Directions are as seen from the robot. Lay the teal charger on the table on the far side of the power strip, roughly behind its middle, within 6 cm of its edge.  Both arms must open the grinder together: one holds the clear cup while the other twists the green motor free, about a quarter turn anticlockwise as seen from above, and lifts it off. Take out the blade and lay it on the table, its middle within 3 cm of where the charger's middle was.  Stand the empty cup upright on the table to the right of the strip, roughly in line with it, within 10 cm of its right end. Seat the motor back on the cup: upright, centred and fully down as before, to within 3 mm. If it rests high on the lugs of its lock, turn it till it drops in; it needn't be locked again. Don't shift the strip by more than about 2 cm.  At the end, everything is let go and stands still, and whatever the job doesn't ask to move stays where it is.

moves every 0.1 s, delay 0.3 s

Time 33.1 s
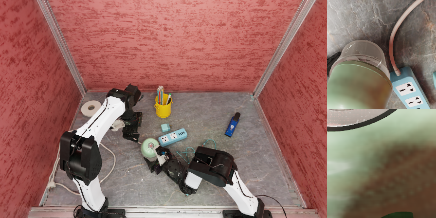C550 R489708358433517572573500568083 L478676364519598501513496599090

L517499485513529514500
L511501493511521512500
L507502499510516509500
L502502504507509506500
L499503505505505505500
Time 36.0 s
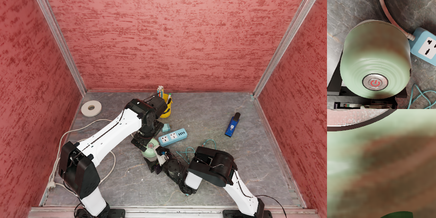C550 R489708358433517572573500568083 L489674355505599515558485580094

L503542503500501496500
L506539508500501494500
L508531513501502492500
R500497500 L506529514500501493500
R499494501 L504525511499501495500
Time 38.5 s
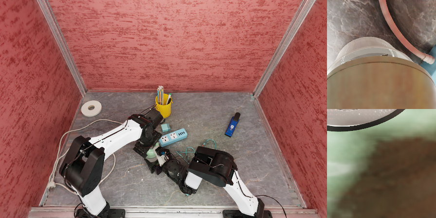C550 R489710358433520572573500568083 L489696358511598515559482578086

R500494501 L498503497
R500494501 L498503497
R500494501 L498503497
R499494501 L499503496
R499495501 L499503496
R500495501 L499503496
R499495500 L498503496
R499495500 L498503496
R499495501 L498503497
R499495501 L498503497
R499495500 L498503497
R499495500 L498503496
R499495500 L498503496
R499495500 L498503496
R499495500 L498503496
R499495500 L498503496
R499495500 L498503496
R500498500 L498500499497500500490
R501501500 L499497503496500498490
L498493504489500495490
L498489504484500493490
L496485505481501492490
R499503498 L493482507481501492490
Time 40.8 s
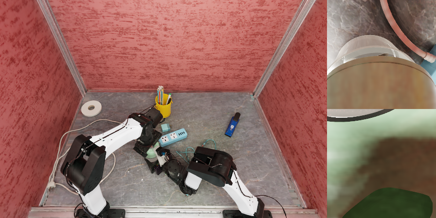C550 R489710358433518572573500568083 L489696358513599508559485580086

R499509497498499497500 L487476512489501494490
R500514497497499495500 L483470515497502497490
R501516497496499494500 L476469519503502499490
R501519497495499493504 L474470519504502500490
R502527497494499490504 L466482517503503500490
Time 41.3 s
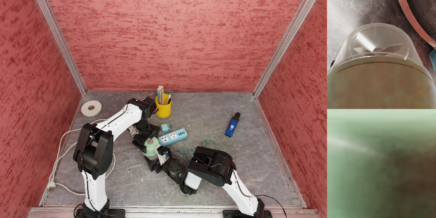C550 R489705359432510573574502568081 L487692361523596484557501582086

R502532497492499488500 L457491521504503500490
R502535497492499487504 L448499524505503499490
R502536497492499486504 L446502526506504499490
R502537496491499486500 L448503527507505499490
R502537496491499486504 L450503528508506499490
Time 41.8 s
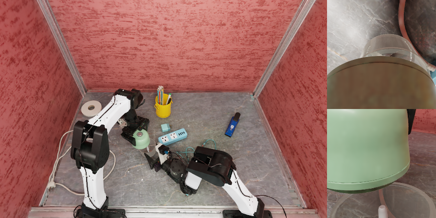C550 R488701359432503573573504568071 L472689367523596481554504584086

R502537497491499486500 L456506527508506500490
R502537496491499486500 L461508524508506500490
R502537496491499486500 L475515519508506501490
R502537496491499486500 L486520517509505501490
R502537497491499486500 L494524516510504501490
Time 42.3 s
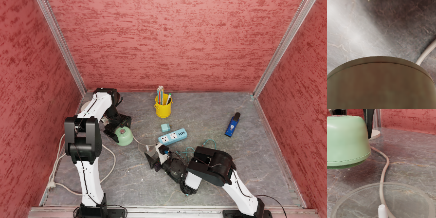C550 R488700359432503573573504568069 L451696374524595480555504584086

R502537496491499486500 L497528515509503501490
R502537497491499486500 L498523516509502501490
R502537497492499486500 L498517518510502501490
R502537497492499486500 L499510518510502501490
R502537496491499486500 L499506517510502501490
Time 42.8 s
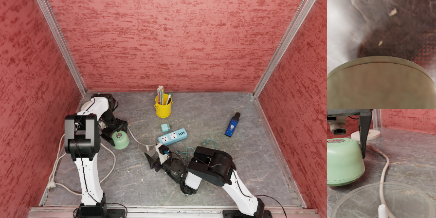C550 R488700359432503573573504568069 L448707373524595478557505582086

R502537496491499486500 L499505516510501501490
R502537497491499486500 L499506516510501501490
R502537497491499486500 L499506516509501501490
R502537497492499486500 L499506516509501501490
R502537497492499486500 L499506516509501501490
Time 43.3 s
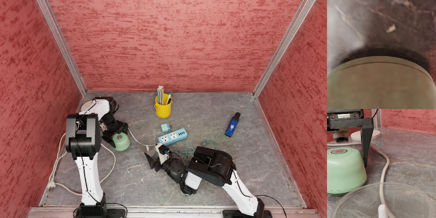C550 R488700359432503573573504568069 L448709374524595479557504582086

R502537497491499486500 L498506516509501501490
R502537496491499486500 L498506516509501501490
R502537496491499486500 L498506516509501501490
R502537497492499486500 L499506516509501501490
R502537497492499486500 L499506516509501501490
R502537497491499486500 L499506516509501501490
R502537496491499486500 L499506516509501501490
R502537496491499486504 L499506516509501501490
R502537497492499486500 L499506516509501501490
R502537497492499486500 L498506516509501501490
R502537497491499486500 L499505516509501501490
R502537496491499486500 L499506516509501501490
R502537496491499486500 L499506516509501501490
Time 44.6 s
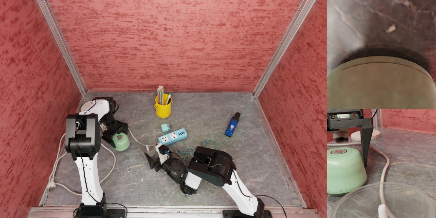C550 R488700359432503573573504568068 L448709374524595479557503582086

R502537497491499486500 L499506516509501501490
R502537497492499486500 L499506516509501501490
R502537497492499486500 L499506516509501501490
R502537497491499486500 L499506516509501501490
R502537497491499486500 L499506516509501501490
R502537496491499486500 L499505516509501502490
R502537496491499486500 L499506516509501502490
R502537496492499486500 L499505516509501501490
R502537497492499486500 L498505516509501501490
R502537497491499486529 L499502509505501501514
R502537497491499486529 L500499502501500500510
R502537497491499486517 L500499502501500500508
R502537497492499486500 L500497503
R502537496492499486500 L500488505503500501500
R502536497492499486500 L500481506504500501500
R502535496491502485500 L501463506504500501500
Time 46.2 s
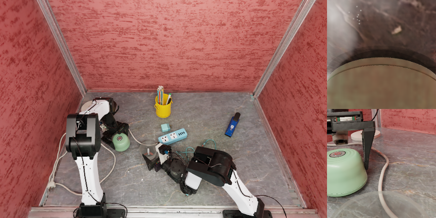C550 R488701359432504573573504568095 L448710373524594477557505582094

R503534495490504485500 L503447507505500501500
R504531494488508484500 L522440502510510503500
R503525492487512484500 L541440494513520505500
R504524492487512484500 L562447485517530508492
R506524495489512484500 L570454485520535509492
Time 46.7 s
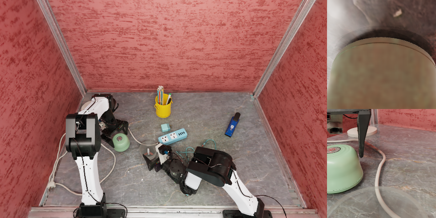C550 R489702359435507576576504565095 L449702373524594476558506581094

R509528498490509485500 L564469489521533509485
R510531500491506485500 L556482491520530508485
R508529499492503486500 L539490498518522506485
R506525498493501488500 L526491506517516504485
R505523497493501489500 L512488514516508501485
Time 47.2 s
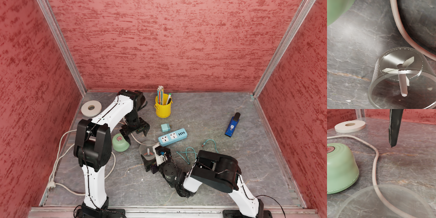C550 R489701357444513582583504556095 L478691363506598481587504549075

R504522497494501489500 L505486516514504499485
R504522497494500489500 L502485516513502498485
R504522497494500489500 L502485514512502498485
R503522496494500489500 L502485513511502498485
R503522497494500489500 L502485513511502498488
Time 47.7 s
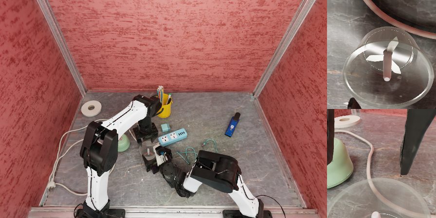C550 R489702357445515582583504555095 L484692361500599486592506538047

R503522497494500489500 L503485513511502497494
R503522497494500489500 L503485513511502497500
R503522497494500489500 L503485513511502497500
R503522497494500489500 L503485513511501497500
R503521497494500489500 L503485513511501497500
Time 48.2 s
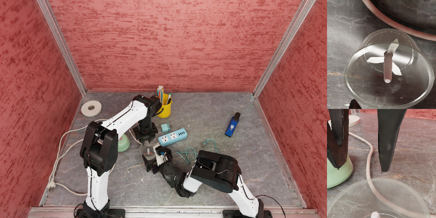C550 R489702357445515582583504555095 L483692361499599486593506537030

R503519497495500490500 L503485513511501497500
R503517497496500491500 L503485513511501497500
R503517497496500492500 L503485513511501497500
R503516497496500492500 L503486511510501498500
R503516498496500493500 L502490507507501499500
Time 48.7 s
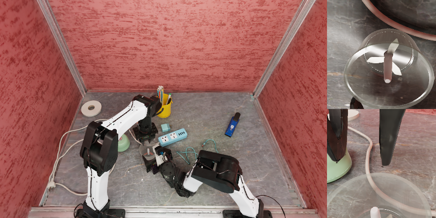C550 R489703357446518582584503555095 L483692362499599487593505537030

R503515498497500493500 L501497504503501500500
R503515498497500493500 L501500503
R503515498497500493500 L501501502
R503515498497500493500 L501501502
R503515498497500493500 L501501502
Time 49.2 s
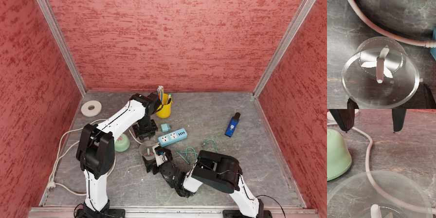C550 R489704357446519582584503555095 L484688364501600495593501537030

R503515498497500493500 L501501502
R503514498497500493500 L501501502
R503512499498500494500 L501501502
R502508499498500496500 L501501501
R502505500
R501504500
